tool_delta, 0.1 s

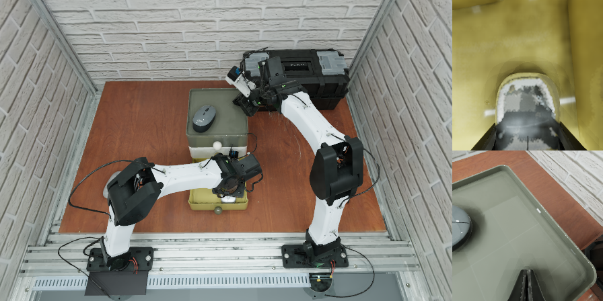R 26 686 599, -62 66 43, 54 -4 84, 0. L -1 874 363, 3 97 25, 99 1 -15, 55. Camera 908, -1 86 51, 100 2 0

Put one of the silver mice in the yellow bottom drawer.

R493488508506498502500 L500502502500500500496
